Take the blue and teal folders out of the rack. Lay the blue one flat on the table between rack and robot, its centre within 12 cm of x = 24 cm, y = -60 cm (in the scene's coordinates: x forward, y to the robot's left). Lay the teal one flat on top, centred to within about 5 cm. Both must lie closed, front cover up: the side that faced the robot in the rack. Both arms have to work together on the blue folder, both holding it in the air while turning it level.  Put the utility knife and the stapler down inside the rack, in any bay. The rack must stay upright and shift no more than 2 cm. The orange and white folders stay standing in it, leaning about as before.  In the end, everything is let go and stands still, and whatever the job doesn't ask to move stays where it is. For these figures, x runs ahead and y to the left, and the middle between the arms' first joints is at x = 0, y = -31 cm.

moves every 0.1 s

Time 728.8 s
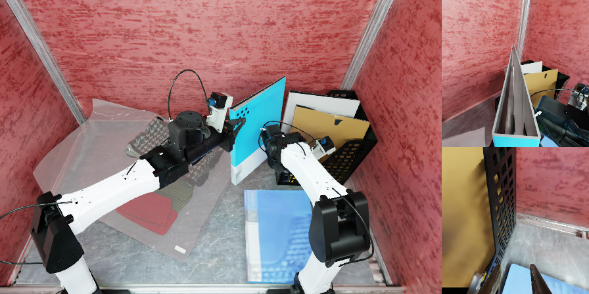C550 R581669368580555525530500404027 L518624379573506568568486428020

L471506503485502497490
L471507503485502498490
L465508499481502497490
L465511492478504496490
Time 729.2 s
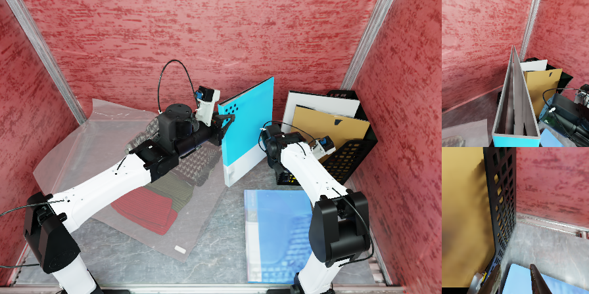C550 R581669368580555525530500404027 L510625383573511568568475431020

L466518488473506495490
L466525487470506495490
L472533485468507495490
L477539481467508495490
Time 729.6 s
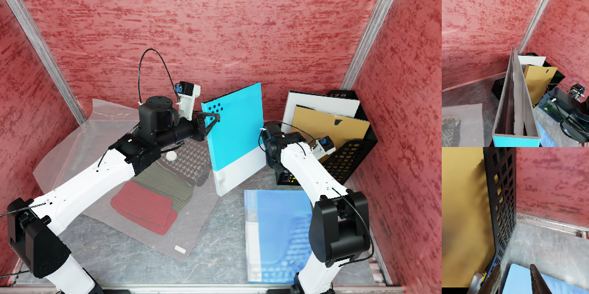C550 R581669368580555525530500404027 L500628384576520562564456436020

L483542478466509495490
L486542476466509494490
L490541474467509494490
L492541472467509493490
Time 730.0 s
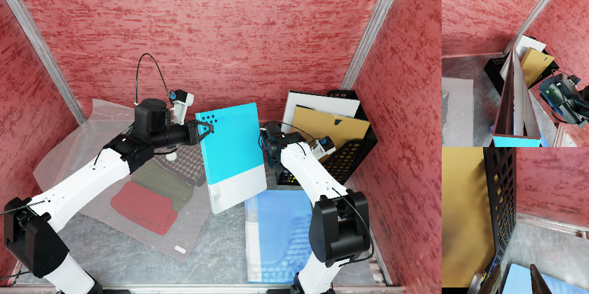C550 R581669368580555525530500404027 L496638382581530551557438447020

L496542470467510493490
L498543469467510493490
L500547468467511493490
L502551469466511493490
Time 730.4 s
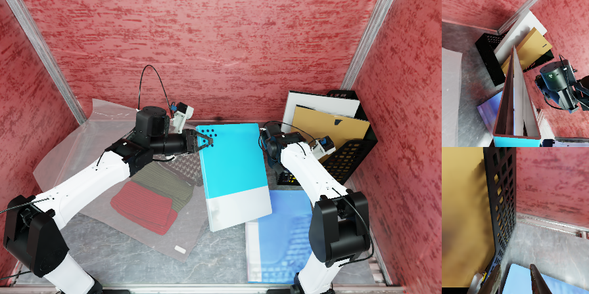C550 R581669368580555525530500404027 L496647377586535539550424458020

L504554471467511493490
L506556473468511492490
L505547478474510494490
L504548479474510495490
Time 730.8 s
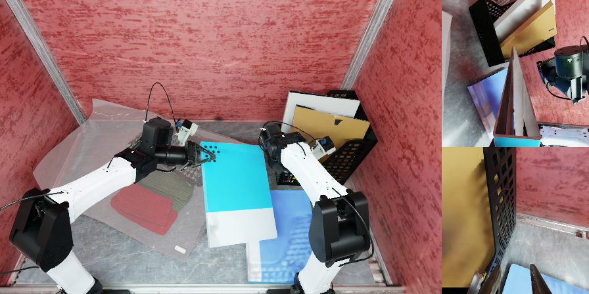C550 R581669368580555525530500404027 L498661372591536522541413474020

L504547479474511495490
L502545479476510495490
L502552477474510496490
L502554476474511496490
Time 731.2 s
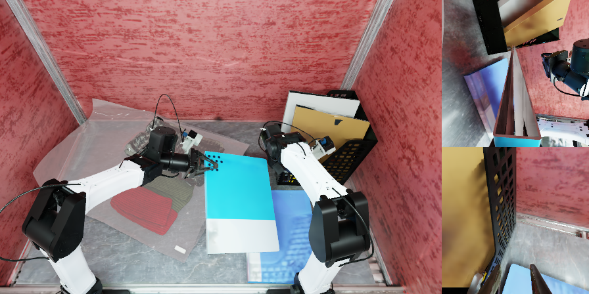C550 R581669368580555525530500404027 L500671370594533511535408483020

L502548478476511497490
L512543480479509498490
L522537480483506498490
L522529481486505499490
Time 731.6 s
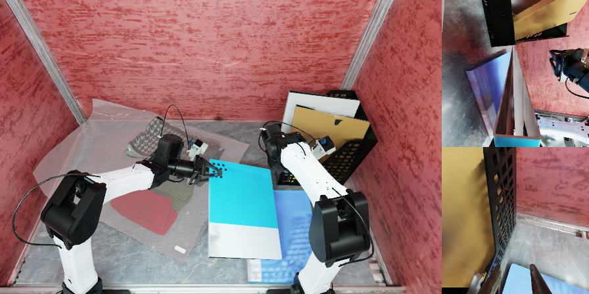C550 R581669368580555525530500404027 L503681370595531504531406490020

L528528480487505499490
L531530482488503500490
L525527487488501501490
L528526490489500502490
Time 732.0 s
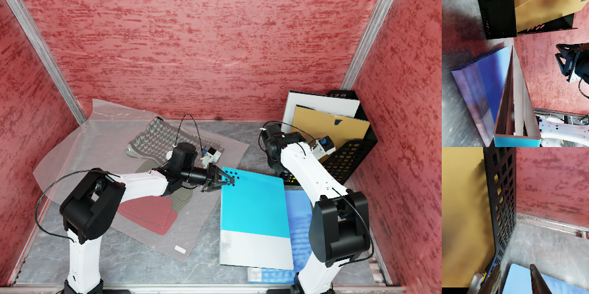C550 R581669368580555525530500404027 L515687366596528499528404492020

L531523493490500502490
L536523494491500501490
L536527492491500502490
L528531491490500503490
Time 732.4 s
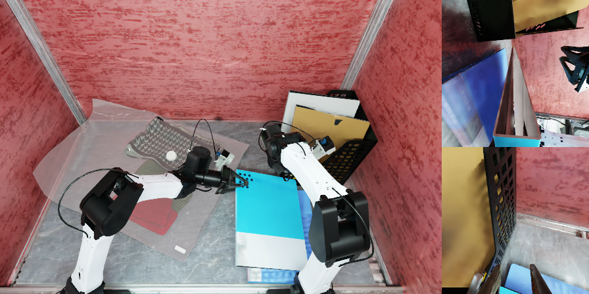C550 R581669368580555525530500404027 L527691366597526498526404491020

L521532492490499503490
L512532494491499504490
L508532495491499504490
L504527494491499511530
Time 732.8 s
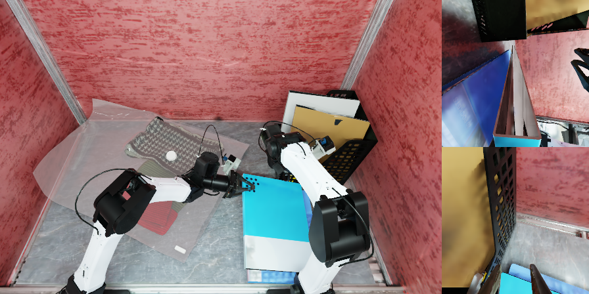C550 R581669368580555525530500404027 L532697366596526499526404493022

L503523493491499517530
L501520492491499524533
L498526490492499529509
L492532487491499533513
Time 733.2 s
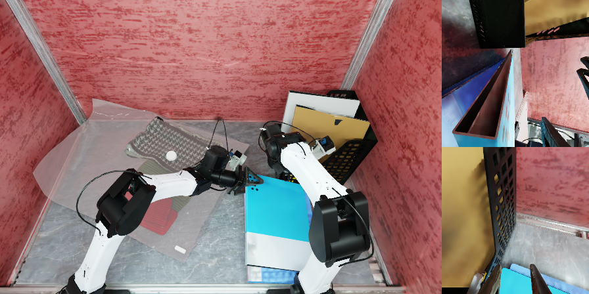C550 R581669368580555525530500404027 L537694368594535500534406493057

L488537484490499535509
L485540483489499537513
L483545482489498538509
L469552482488499535500
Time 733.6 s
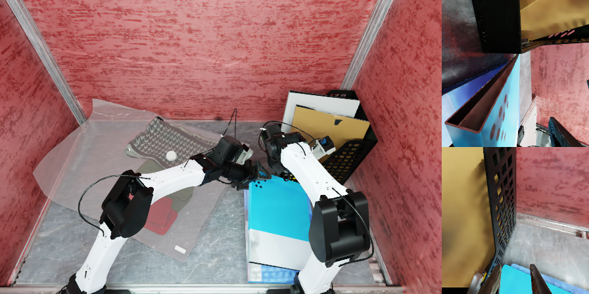C550 R581669368580555525530500404027 L540690370584554504554416492074

L454557480487499533500
L455556479487500527500
L451543479488500523500
L446532482490500519500
